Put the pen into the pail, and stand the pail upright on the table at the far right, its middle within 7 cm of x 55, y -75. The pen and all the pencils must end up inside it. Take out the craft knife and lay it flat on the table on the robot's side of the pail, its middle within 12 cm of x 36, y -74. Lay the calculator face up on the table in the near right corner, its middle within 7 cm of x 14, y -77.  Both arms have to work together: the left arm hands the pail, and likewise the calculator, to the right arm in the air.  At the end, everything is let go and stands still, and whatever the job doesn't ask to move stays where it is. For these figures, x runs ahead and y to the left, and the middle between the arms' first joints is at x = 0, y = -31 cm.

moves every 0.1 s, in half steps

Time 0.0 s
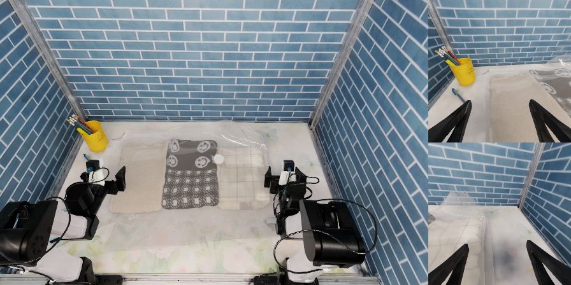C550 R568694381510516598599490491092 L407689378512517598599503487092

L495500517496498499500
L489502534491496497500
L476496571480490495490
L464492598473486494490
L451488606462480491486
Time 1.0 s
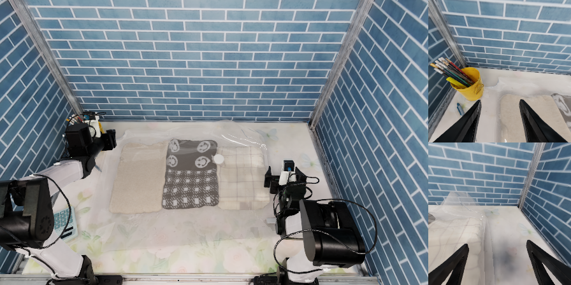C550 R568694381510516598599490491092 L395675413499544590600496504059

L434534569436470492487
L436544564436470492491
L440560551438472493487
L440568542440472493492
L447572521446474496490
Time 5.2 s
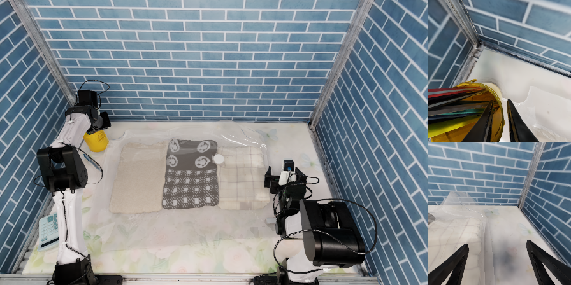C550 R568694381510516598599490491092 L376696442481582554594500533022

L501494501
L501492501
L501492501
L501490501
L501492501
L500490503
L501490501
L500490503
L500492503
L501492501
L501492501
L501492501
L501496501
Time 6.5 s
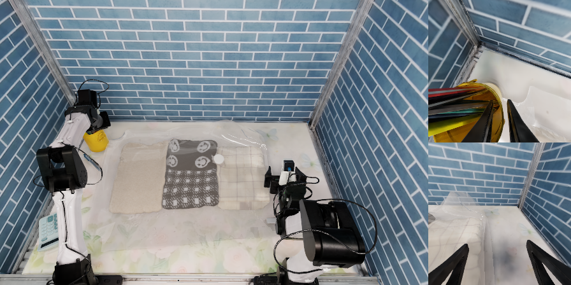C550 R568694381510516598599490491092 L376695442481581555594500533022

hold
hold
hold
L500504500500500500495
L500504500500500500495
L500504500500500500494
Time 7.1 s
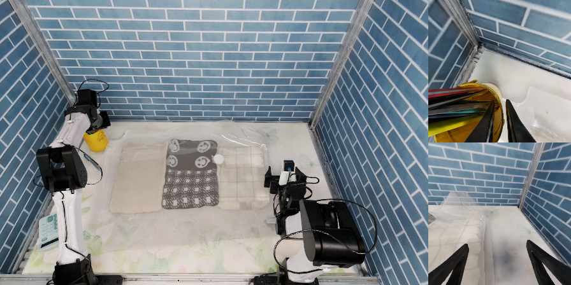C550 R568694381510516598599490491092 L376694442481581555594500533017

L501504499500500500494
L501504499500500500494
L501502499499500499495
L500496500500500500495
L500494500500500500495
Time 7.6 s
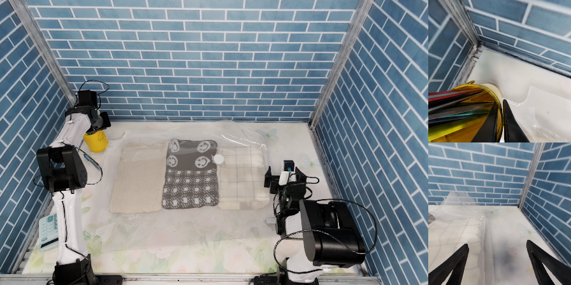C550 R568694381510516598599490491092 L376696442481581555594500533008

L500496500500500500495
L500496500500500500495
L500496500500500500495
L500496500500500500507
L500496500
L499496501
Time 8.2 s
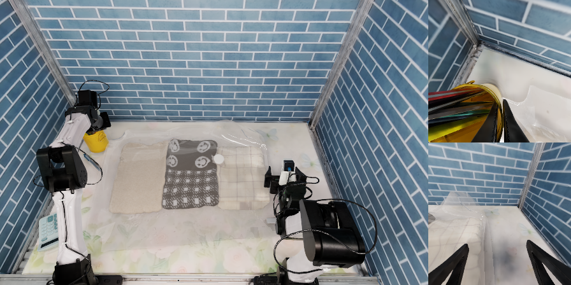C550 R568694381510516598599490491092 L376695441481582554594500533008

L499496501
L499496504
L499496504
L499496504
L499496504
L499496504
L499496504
L499496504
L499496504
L499496504
L499496504
L499496504
L499496504
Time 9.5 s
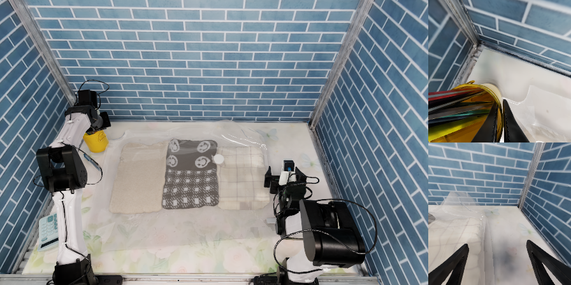C550 R568694381510516598599490491092 L376695441481582555595500533008

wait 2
L500506500
L500508497
L500508497
L500508497
L500508497
L500508497
L500508497
R482500499 L500492489497500500504
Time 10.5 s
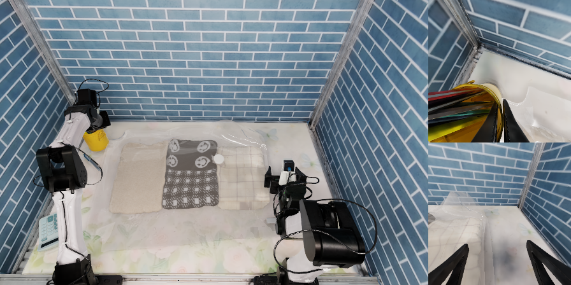C550 R568694381510516598599490491092 L376694442481581556595499533008

R465500499 L500474483
R428502497 L501444467
R405502495501502501500 L502414455
R381502491503506503500 L513394446500498500500
R374502493504512504500 L523386444
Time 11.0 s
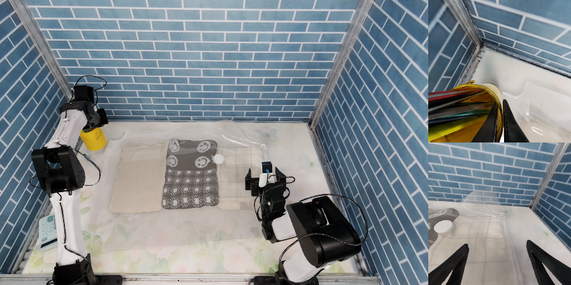C550 R546695380501517599599488501092 L376686438481581555594500533008

R370496497507516504500 L544412440503494500500
R371486501511520505500 L561446436499490499500
R376486500512522508500 L592480436497488497500
R374490499510522507500 L609490444501486496500
R373494497507522507500 L620488441504480496500
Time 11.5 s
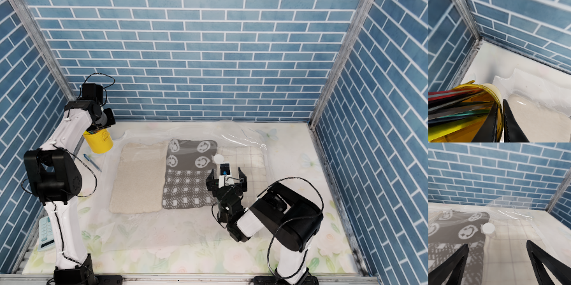C550 R512694379500511599599490502092 L392679426480582553593499536008

R370502497504520504500 L623478438508476497500
R368508496501518501500 L622468436511472497500
R365514493500516500500 L620468432511470497500
R364518492500514497500 L617474429510468498500
R361520492498512496500 L613486422504466498500
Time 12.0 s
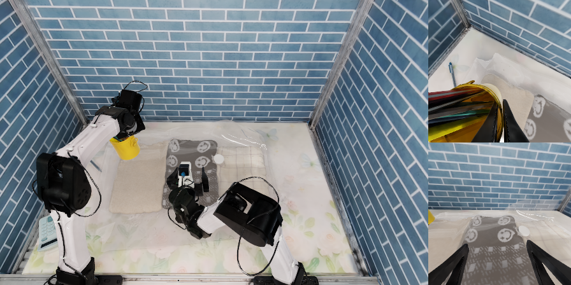C550 R478693379502507600600494499092 L423676416478580556589493545008

R360522493500510494500 L607494417501466499500
R358522492500510494500 L601496414500464500500
R374524493498508493500 L582492423500466503500
R389526491498508490500 L568492435500468506500
R425526495497508489500 L540508450496472507500
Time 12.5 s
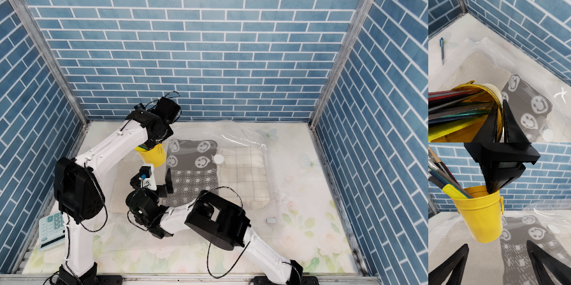C550 R448693378502505600600497498092 L449671403477578558583484554008

R450526497497508489500 L519526457490476513500
R480526498497508489500 L492532468488482516500
R494522497496506490500 L480526475488486516500
R501520496497506492500 L477518481490490516500
R501518496498504493500 L478516485490494516500
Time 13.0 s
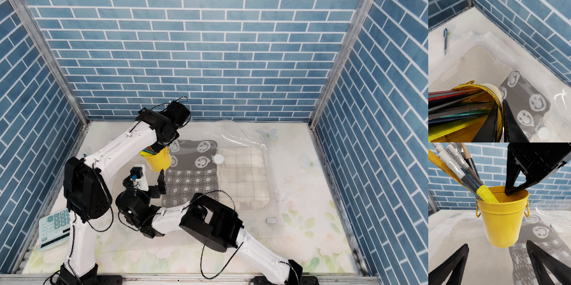C550 R444694378504506600600494496092 L452673400473579555578484561008

R500514497 L480516486490496516500
R500514497 L480516486490496516500
R498512496 L484516488490498513500
R499508499 L487514490493498510500
L491506492494500506500
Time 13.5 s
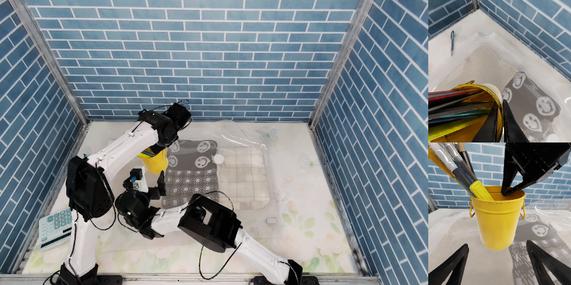C550 R444696378505506600600493495092 L450675399468579552578490562008

L496500496
hold
hold
hold
hold
R499500516500500506500
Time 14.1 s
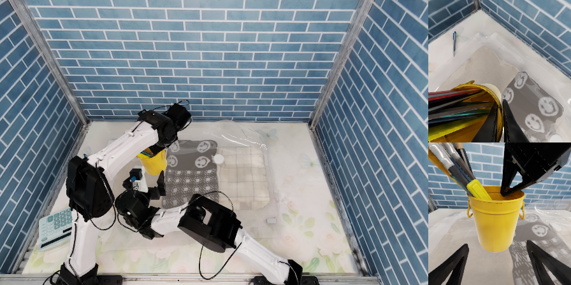C550 R444696378505506600600492495092 L450675399467579551578492563008

R498500531500500511500
R498500542500500511500
R500504550500498511500
R505506552499498507500
R504506548500496506500
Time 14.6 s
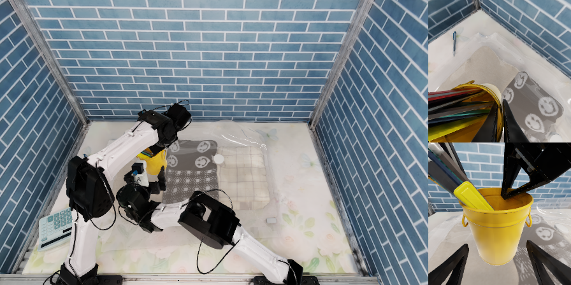C550 R444696384507505600600496494092 L450675399467579551578492563008

R498504531499496504500
R495502517499496504500
R495500509500496503500
R494500506500496506500
R497500506500496506460
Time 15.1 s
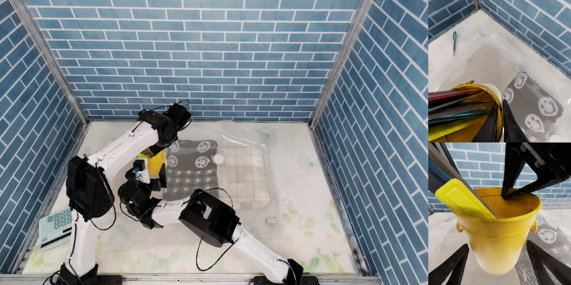C550 R444696387506506600600496494088 L450675399467579551578492562008

R497500506502496504460
R499500504502498504460
R499500504502498504460
R499500504500498503460
R499500504
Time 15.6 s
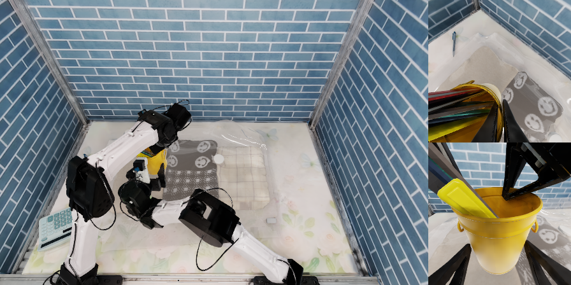C550 R444696387506506600600496494084 L450675399467579552578491562008

hold
hold
hold
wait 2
L500502497500500500518
L500502497500500500518
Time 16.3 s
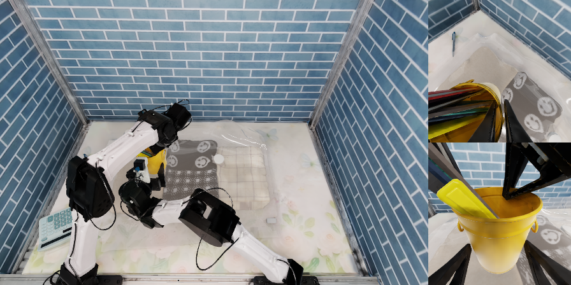C550 R443697387504506600600497496084 L450675399467579552578491562019

L500502497500500500512
R506488497
R506482494
R506482494503504503490
R506482494503504503490 L507486487
R504484496 L515468476
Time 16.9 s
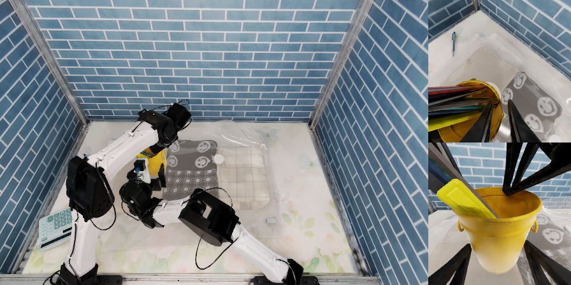C550 R443699388504507600600496497084 L451674399467579552578492562024

R504484496 L497430489510498493500
R503484497 L476396510521494484500
R501486499 L436372535532492478500
R501486499 L404354555540490475500
R500488500 L376374566542492479500
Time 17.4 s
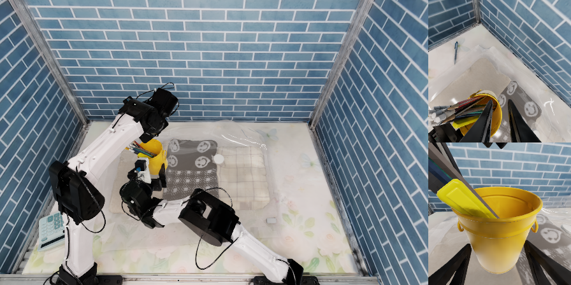C550 R444698388505506600600497495084 L441657402471573562574476563024

R500488500 L369404571539496485500
R507488493500488500490 L376494564517500497500
R512490484500476500490 L388566559499502504500
R516490477499462501490 L403622546482506507500
R509486473499450504490 L413644533476506508500
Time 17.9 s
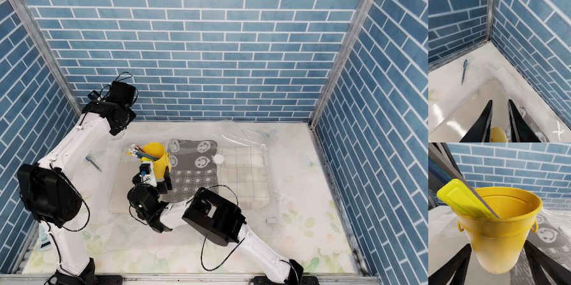C550 R449700383496509600600493505084 L413661410465571562569475568024

R508484474499444507490 L413650519475506506500
R508484477500442508490 L411656509473504505500
R505484477500440508490 L409662494472504503500
R502486472500438508490 L408660481473504502500
R501484467500436508490 L413654467475504501500
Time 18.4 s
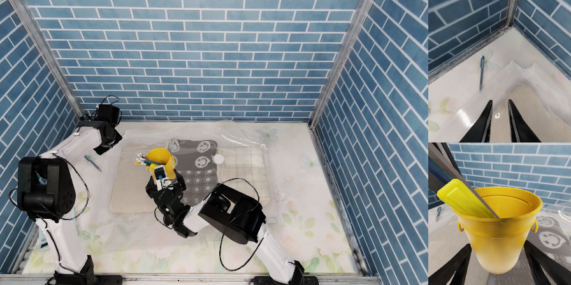C550 R457701378465514593593492536084 L393689405460580544568494573024

R498482465500436508490 L417648459476504499500
R498480462500436508490 L435628482484506496500
R498480459500436508490 L448612503491506495500
R500482456500434508490 L467586526498506496500
R502484455500434508490 L478570532501506496500
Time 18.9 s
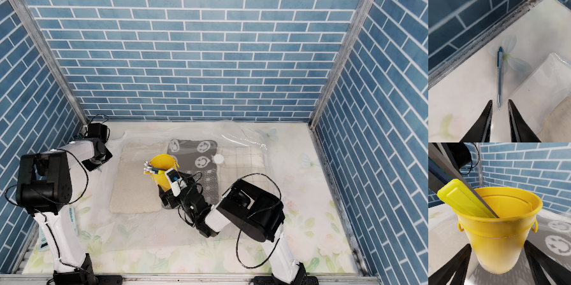C550 R464701372438518576577495564084 L379709400459584535568503573024

R502484452500432508490 L491548527503506494500
R502484449502432507490 L496530518503504494500
R496482449502436507490 L499518516503504494500
R495482451503442508490 L500516511
R489482459503456508490 L500516508
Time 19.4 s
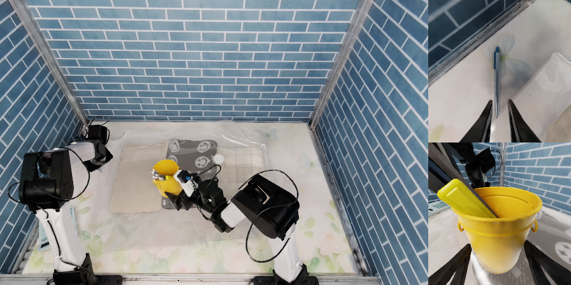C550 R468701367418519553554498584083 L379712402460584536570502572024

R487486468504470507490 L500516508
R485488478503480506490 L499516507
R490488485503486506490 L499512504
R491488489503488506490 L502504504
R491488492503490506490 L500496506
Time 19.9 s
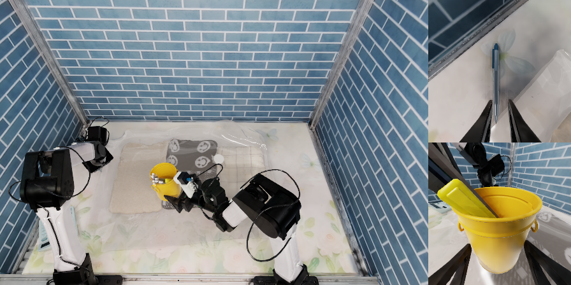C550 R467700364413518546546498589083 L378715403462585536570501571024

R494490494504494504490 L500494506
R496492499 L500496503
R499498501
hold
R501504501
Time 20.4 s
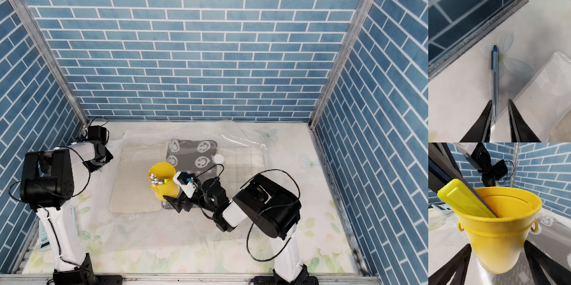C550 R467698364412515544544497590083 L378715403462585537570500571024

R500506503
R501508501
R501508501
R501506501
R501506501
R501506501
R501506501
R501506501
R501506501
R501506501
R500506500
R500506500
R500506500
R500506500
R500506500 L489510497
R500504500 L479520496
L473530499
L472542501
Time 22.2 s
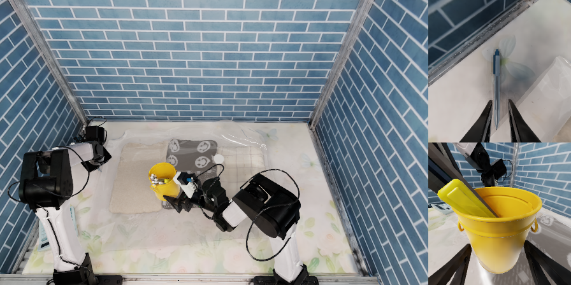C550 R467699364412515544544497590083 L376715404461584538569500572024

L483540500
L494530500
L500518500
L501510501
L501512499500502497475
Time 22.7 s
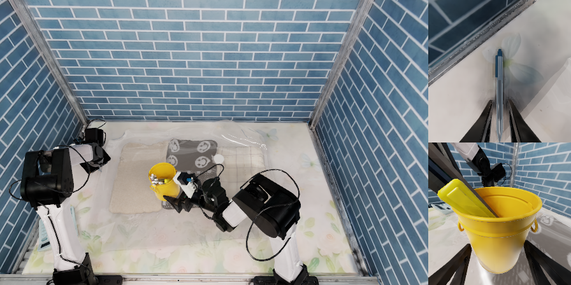C550 R467699364412516544544497590083 L374718404461584537569500572017

L503512497499502499475
L501512496499502499491
L500512494499500499492
L500512494497500497492
L501512493496500499492
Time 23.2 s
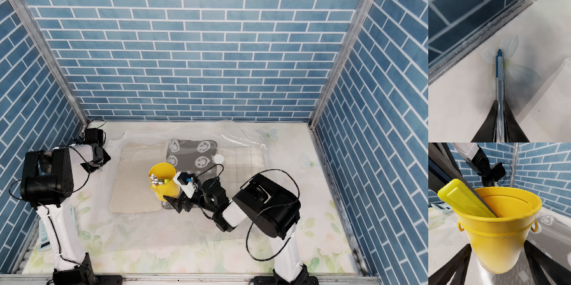C550 R467699364412516544544497590083 L374718405462584539570499571009

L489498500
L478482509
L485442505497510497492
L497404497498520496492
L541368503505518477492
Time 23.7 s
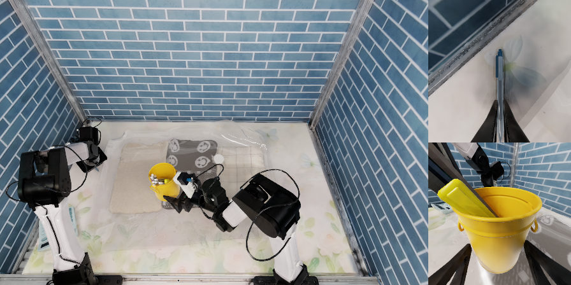C550 R467699364412516544544497590083 L372716404466587536573500569009

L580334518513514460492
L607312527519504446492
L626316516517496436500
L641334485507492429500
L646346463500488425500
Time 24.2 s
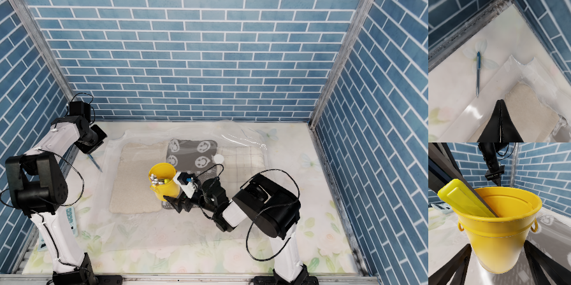C550 R467699364412516544544497590083 L387689409495590544569471566000

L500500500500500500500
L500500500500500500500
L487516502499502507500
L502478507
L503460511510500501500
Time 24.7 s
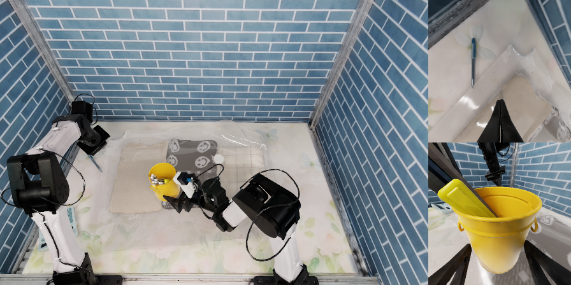C550 R467699364412516544544497590083 L389692407500592540568471568000

L503460511510500501500
L495478509510500513514
L485494507510502521508
L463530492509504542516
L447556477507504559509
L439556477510504565516
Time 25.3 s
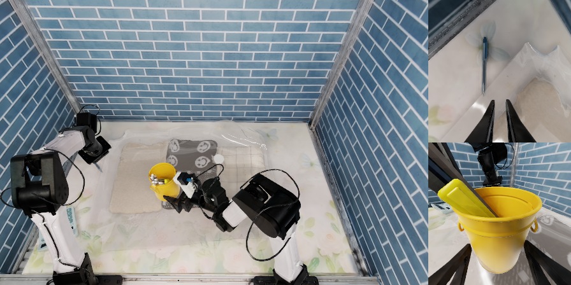C550 R467699364412516544544497590083 L385705402486592535572485567020

L436536494516504565510
L443504525522502549505
L452486548525502535500
L467474549522500521500
L482484533514500514500
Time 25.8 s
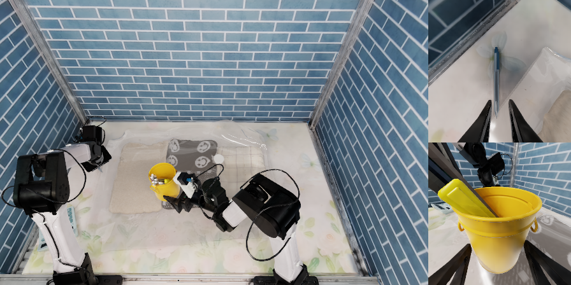C550 R467699364412516544544497590083 L379712403469585541576497564027

L489488517507500510500
L490486513506498508500
L492488509504498507500
L493488507504498507500
L496490507503498506500
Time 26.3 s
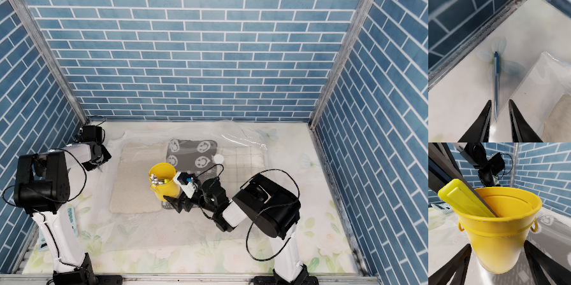C550 R467699364412516544544497590083 L378711404466584543576498565027

L497492506
L499494504
L500494506
L502494504
L502496504
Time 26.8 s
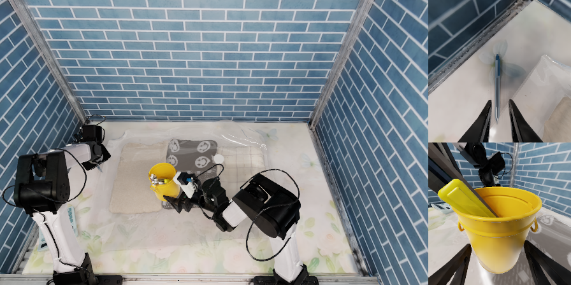C550 R467699364412516544544497590083 L377710404464583543576498565027

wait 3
L497516500497502497500
L493532499494502497500
L493546499493502496496
L490550499493502496500
L490544502
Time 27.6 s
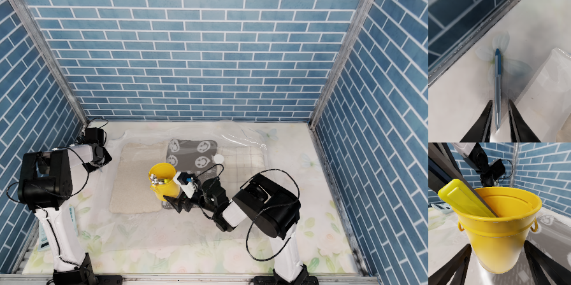C550 R467699364412516544544497590083 L377717404465585540576501565024

L490534507
L495520509
L497510506
L499508501
L499508499
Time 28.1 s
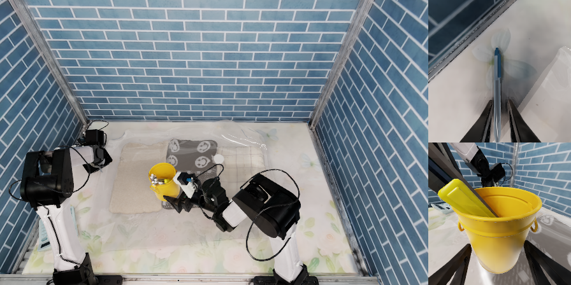C550 R467699364412516544544497590083 L376719405465584540576501565024

L497508497501502496476
L497508497501502496476
L498508496498500496491
L501508493497500497491
L504508493497500497491
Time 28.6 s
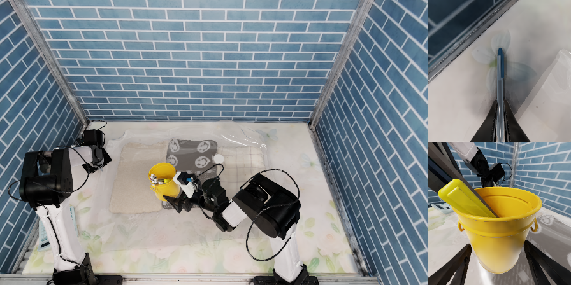C550 R467699364412516544544497590083 L375719406466584542577499564010

L493496502
L479484510
L478452506
L482420502
L520388500501500484491
L557356504506500470491
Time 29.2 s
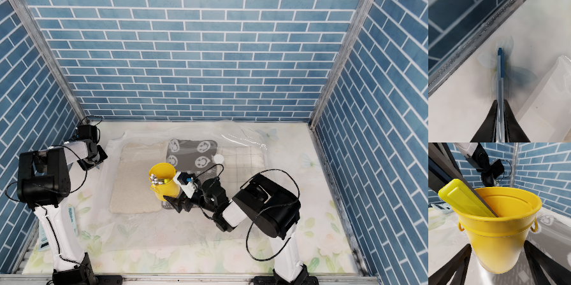C550 R467699364412516544544497590083 L373714406470587538576498565010

L592328508513496452491
L616322506514490439491
L635336483507488429491
L643354463498488424491
L640362437488486422491
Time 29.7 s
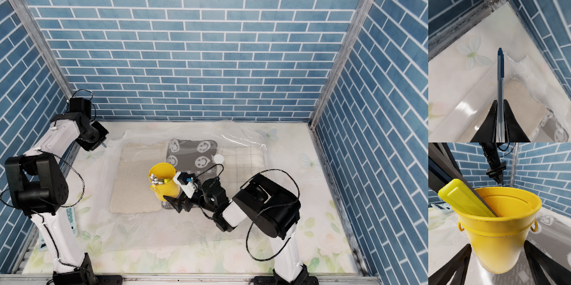C550 R467699364412516544544497590083 L390686409500589545567467566010

L636358425484486424491
L631350409481484427491
L629346399481484430491
L623348385477486431491
L620350377476486433491
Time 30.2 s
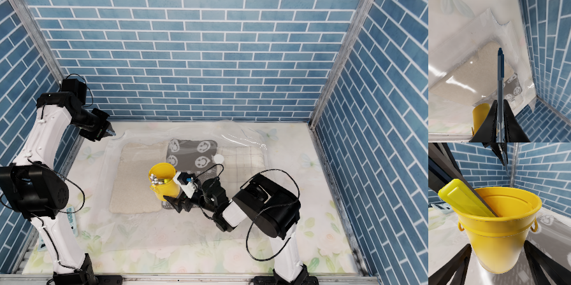C550 R467699364412516544544497590083 L410662399533586539543449575010

L622360370469486431491
L627370364463486429491
L645400365453486422491
L658428369444486416491
L657462379437486418491
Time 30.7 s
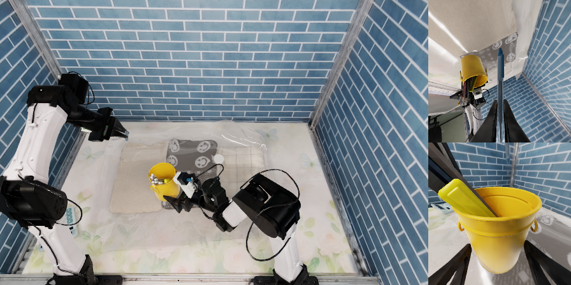C550 R467699364412516544544497590083 L433647380565572524516456589010

L646484393435488424491
L610484423448490439491
L581476444462492453491
L547464465481494468491
L529460472492496479491
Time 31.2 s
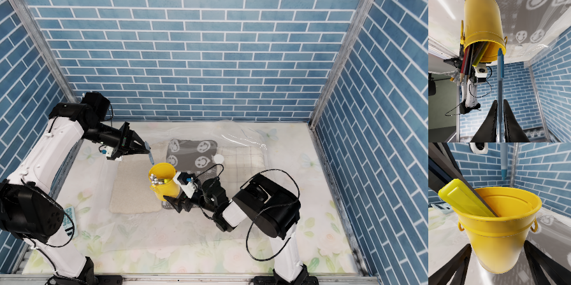C550 R467699364412516544544497590083 L448651370582556509502482598010

L516460477498498484491
L512464476500500489491
L511468474497500492491
L511472474498502493491
L509474476498502493491
